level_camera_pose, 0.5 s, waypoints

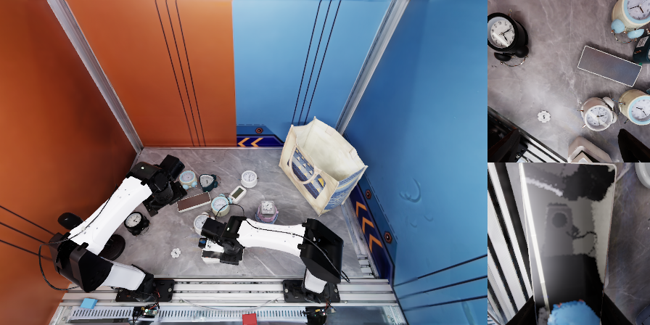R -52 817 238, -10 99 5, 10 -4 99, 58. L -289 690 380, -16 97 20, 77 0 64, 94. Camera 901, 0 76 65, 100 0 0
R487704310490599505510496599058 L428673345484597520577500564094

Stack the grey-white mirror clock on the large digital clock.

R484706312482598511513492599017
